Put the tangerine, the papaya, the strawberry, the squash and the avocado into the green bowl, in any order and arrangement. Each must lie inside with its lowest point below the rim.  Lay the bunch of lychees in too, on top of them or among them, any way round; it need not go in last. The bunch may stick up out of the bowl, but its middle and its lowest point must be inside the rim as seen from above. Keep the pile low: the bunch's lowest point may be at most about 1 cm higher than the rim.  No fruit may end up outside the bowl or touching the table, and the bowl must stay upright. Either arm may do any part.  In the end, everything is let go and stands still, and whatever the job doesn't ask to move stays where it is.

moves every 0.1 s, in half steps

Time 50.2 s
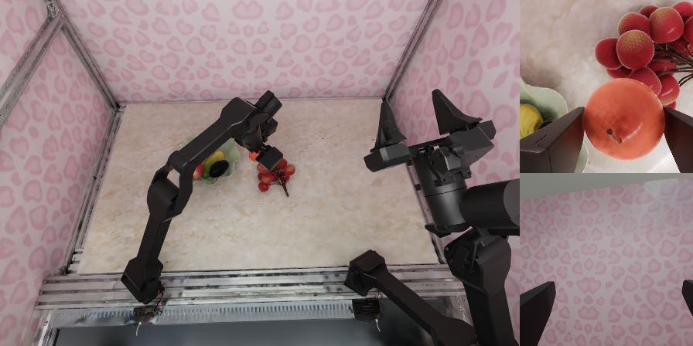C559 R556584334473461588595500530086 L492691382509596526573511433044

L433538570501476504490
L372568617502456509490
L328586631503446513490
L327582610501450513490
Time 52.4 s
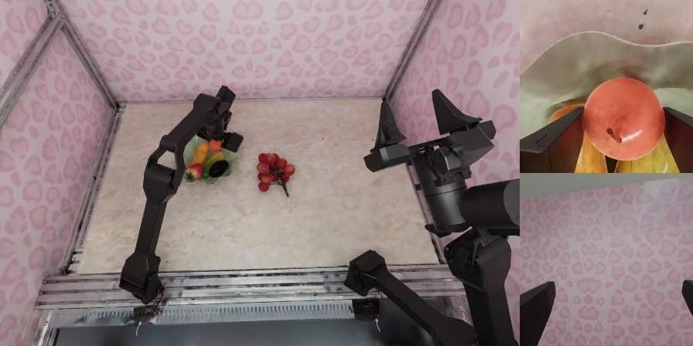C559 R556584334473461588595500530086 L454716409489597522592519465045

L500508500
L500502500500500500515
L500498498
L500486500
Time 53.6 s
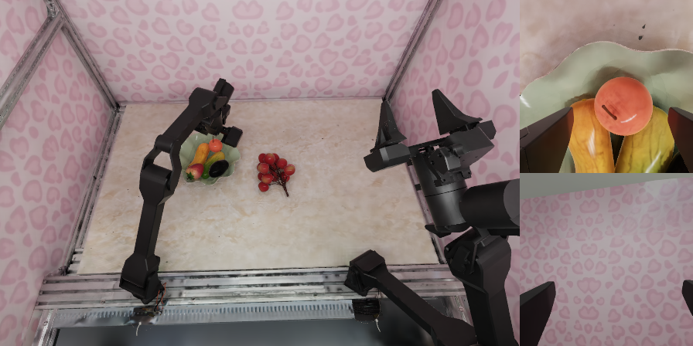C559 R556584334473461588595500530086 L455707409490596527592519466060

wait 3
L521498491501500496500
L575492463502500484500
L637484422501502469500
L671478384499502461500
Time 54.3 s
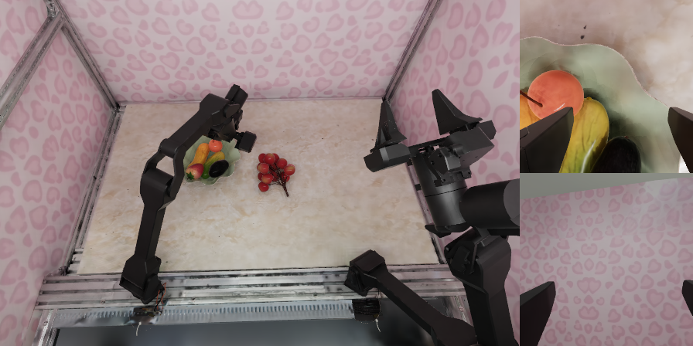C559 R556584334473461588595500530086 L473705399503596528594507466060

L664480363495502462500
L631484372492502467500
L577490412491502477500
L528496462496500491500
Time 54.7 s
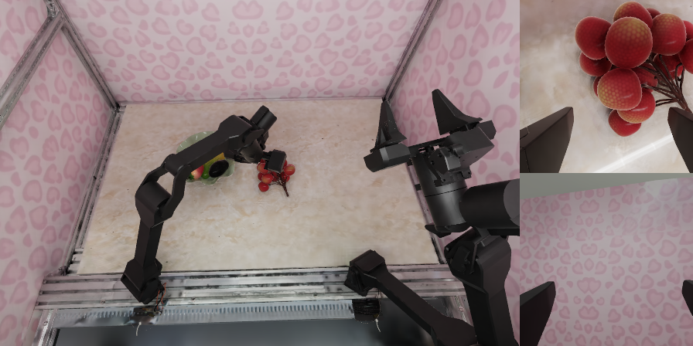C559 R556584334473461588595500530086 L496702378522595524593487465060

L504500493
hold
hold
hold
L504508509500502500500
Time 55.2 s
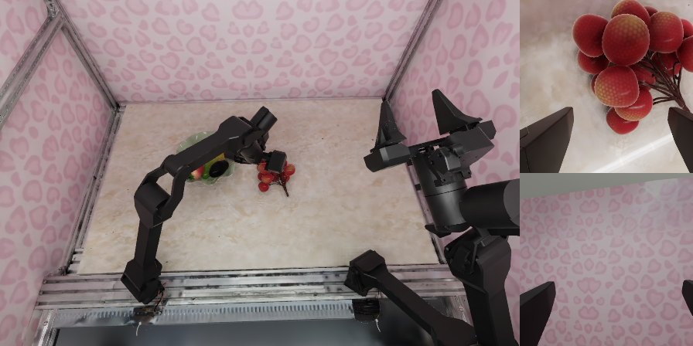C559 R556584334473461588595500530086 L496702378522595524593487465060

L506516516500504500500
L508518516
L508522510
L506526508
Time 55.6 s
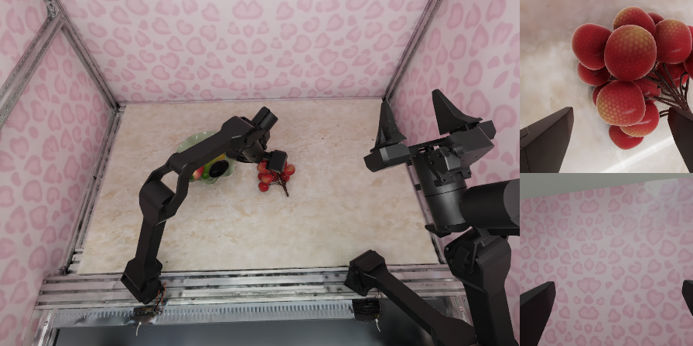C559 R556584334473461588595500530086 L497706381522594524592488464060

L506530508
L507530506
L507524506
L505518503
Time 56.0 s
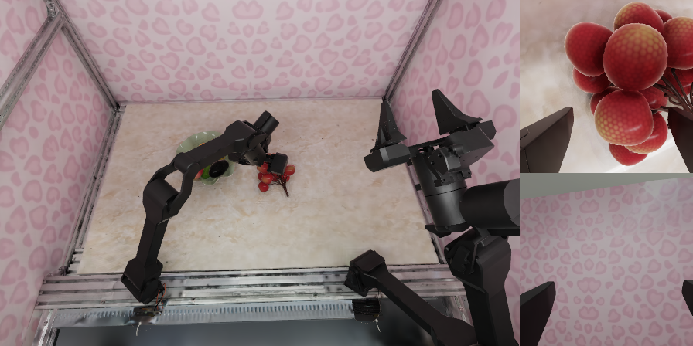C559 R556584334473461588595500530086 L498711382522595524592488464060

L503516503
L504510501500502500460
L502506500500502500460
L502504500498502500471
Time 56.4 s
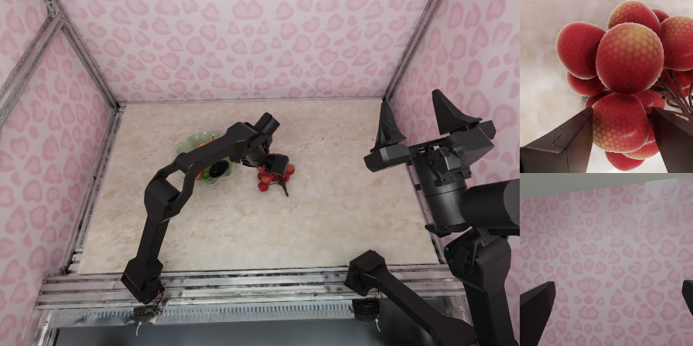C559 R556584334473461588595500530086 L499712382523594524592487463031

L498506500498500501485
L500504500500500502487
L500506500500500500493
L496496501500500500493
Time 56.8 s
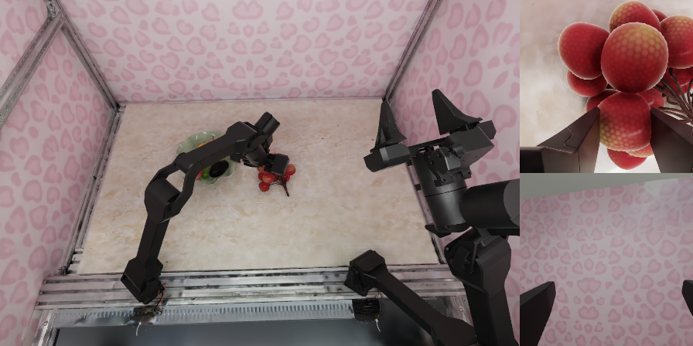C559 R556584334473461588595500530086 L499712382523594524592487463025

L492488500500500502492
L494478501
L492472500
L494468501
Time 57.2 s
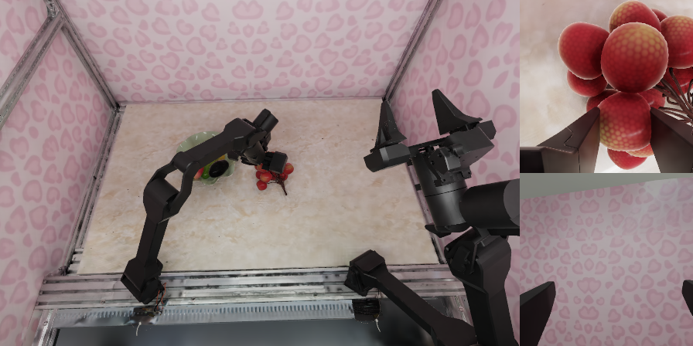C559 R556584334473461588595500530086 L497709382522595523592488463025

L493466502
L491468502
L494466501
L496474501
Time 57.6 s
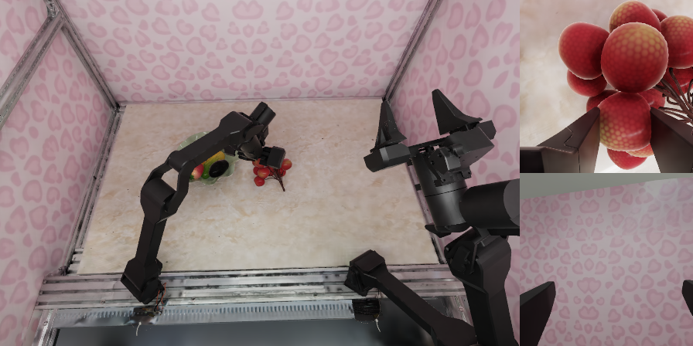C559 R556584334473461588595500530086 L495703383521595523592488463025

L496474501
L496472501
L493466502
L493466502
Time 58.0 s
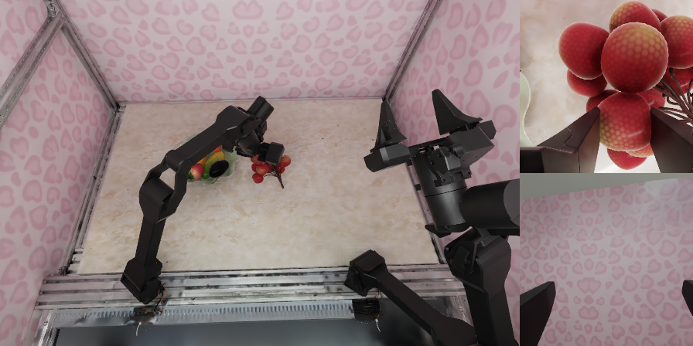C559 R556584334473461588595500530086 L494698383521595523592488463025

L494466501
L494468501
L496476501
L498486500
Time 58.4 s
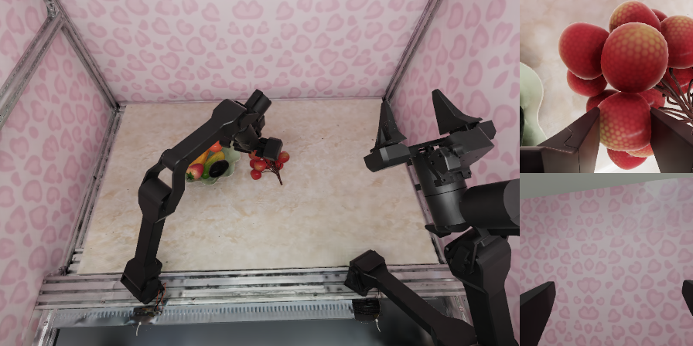C559 R556584334473461588595500530086 L492693383521595523592488463025

L502494500
hold
L502494500
hold
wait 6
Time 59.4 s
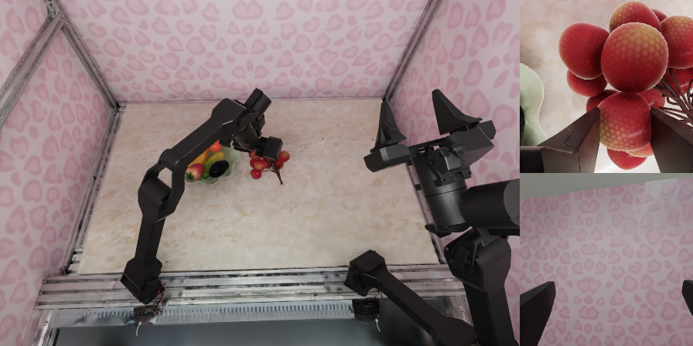C559 R556584334473461588595500530086 L493693383522595524592488463025

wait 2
L477500509499492498490
L422494530499470494490
L352488548500446490490
L304488544501430486490
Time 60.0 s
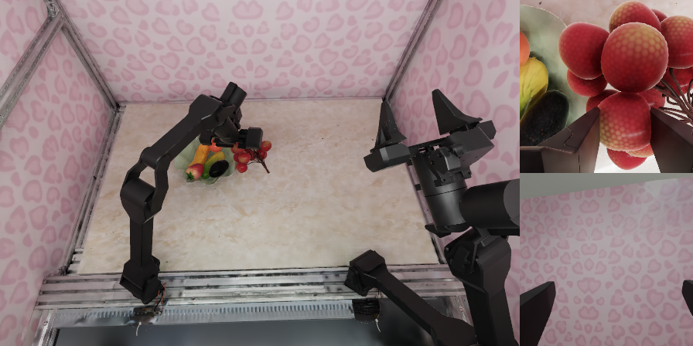C559 R556584334473461588595500530086 L473691389520594529598483487025

L296492526504428484490
L326500504503436486490
L388502493502458490490
L454502495501484496490
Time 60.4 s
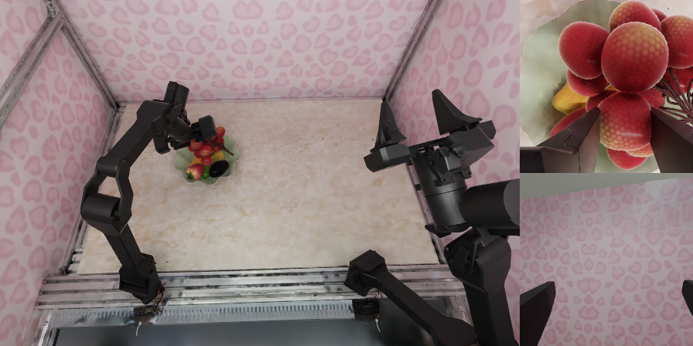C559 R556584334473461588595500530086 L443690391514592538594476523025

L492500498
hold
hold
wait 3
L501510504
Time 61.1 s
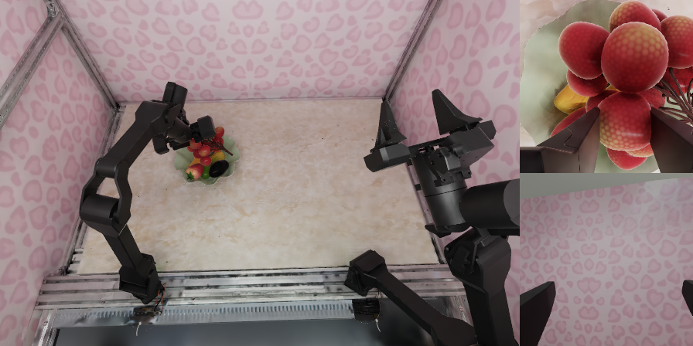C559 R556584334473461588595500530086 L443690391515591538594475523025

L499522506
L499530506
L499528506
L501522504
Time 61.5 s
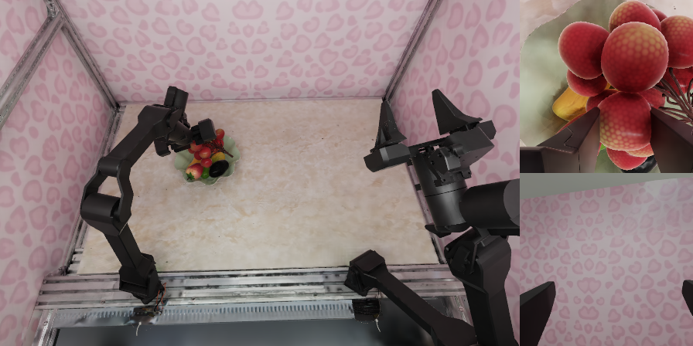C559 R556584334473461588595500530086 L442695392515591538594475523025

L500520500
L500512500500500500514
L500506500
L500500500500500500522
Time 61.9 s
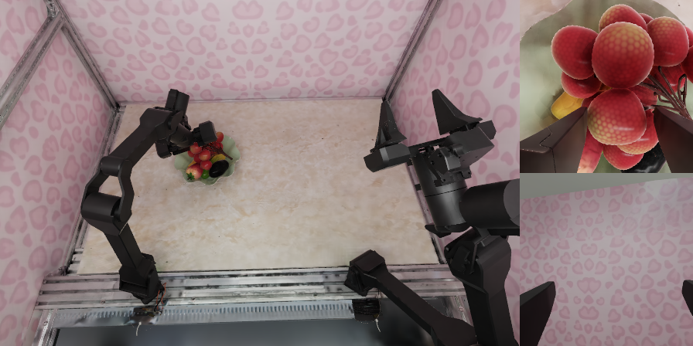C559 R556584334473461588595500530086 L442697392515591538594475523042

L500498500500500500508
L500486500500500500507
L502474500
L500472498
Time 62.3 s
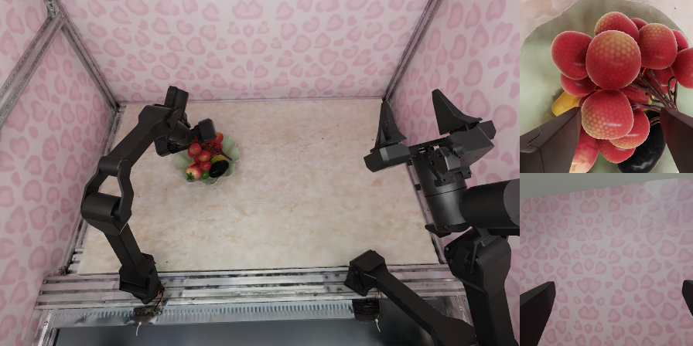C559 R556584334473461588595500530086 L442694392515591538594475523050

L500472500
L500470500
L500470500
L499484498
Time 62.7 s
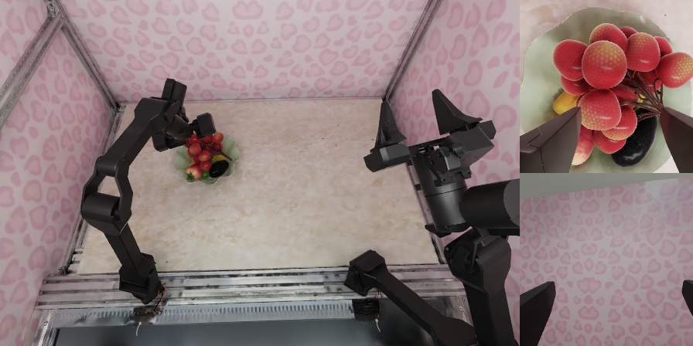C559 R556584334473461588595500530086 L443688392515591539594475523050

hold
hold
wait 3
L498494491
L492482467
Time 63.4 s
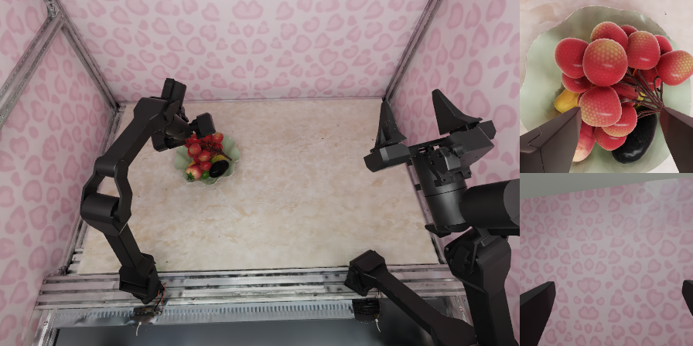C559 R556584334473461588595500530086 L442687390515591538594475523050

L483466436
L477460410
L474458395
L473466390
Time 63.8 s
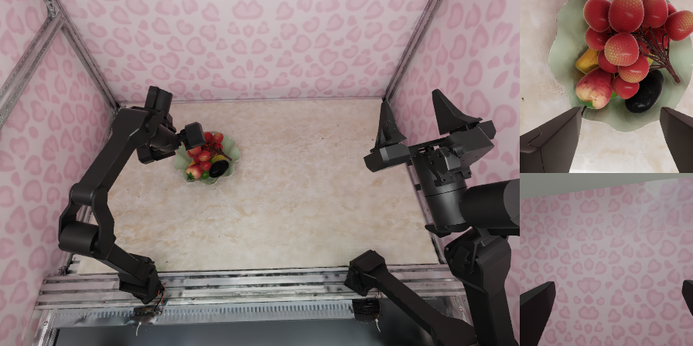C559 R556584334473461588595500530086 L438678372515591539594475523050

L476476397
L479486417
L488494448
L495498478
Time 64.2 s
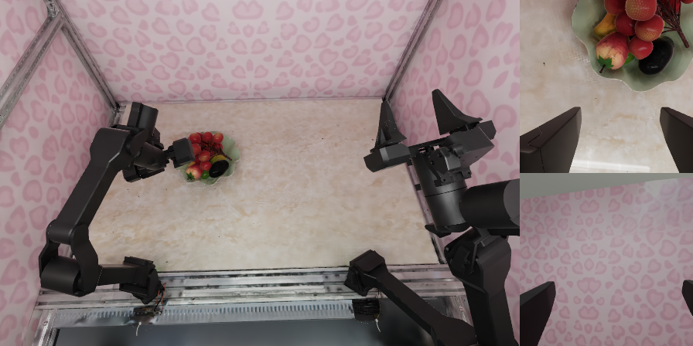C559 R556584334473461588595500530086 L434675358515591539594475523050

hold
hold
hold
hold
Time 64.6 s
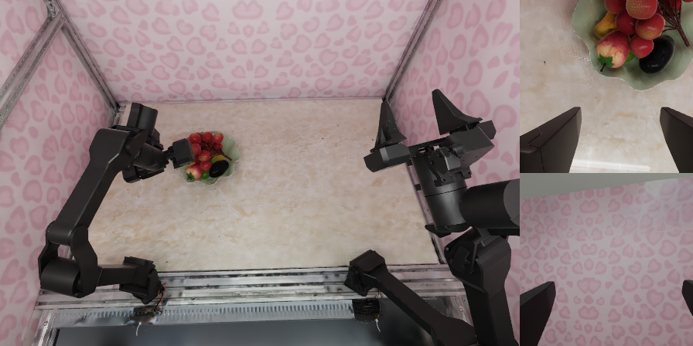C559 R556584334473461588595500530086 L434675358515591539594475523050

hold
hold
hold
hold
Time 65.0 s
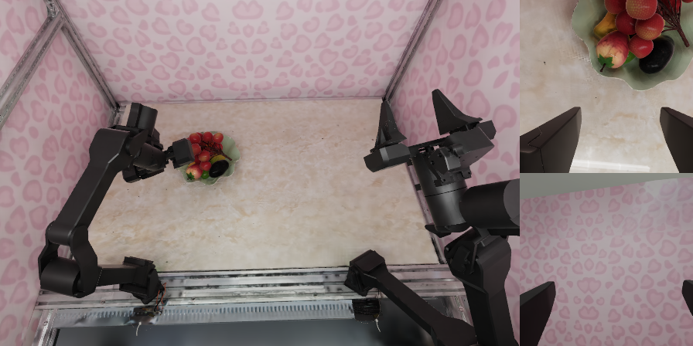C559 R556584334473461588595500530086 L434675358515591539594475523050

hold
hold
hold
hold
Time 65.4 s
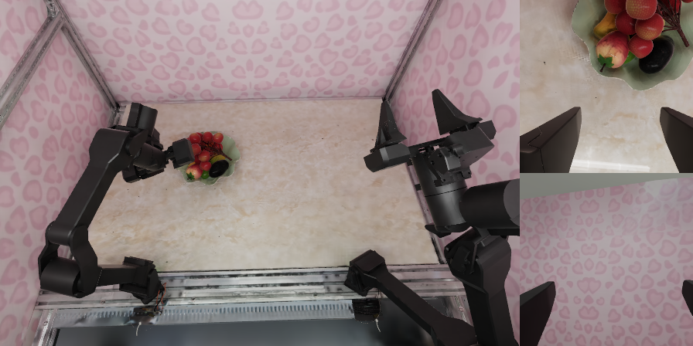C559 R556584334473461588595500530086 L434675358515591539594475523050

done
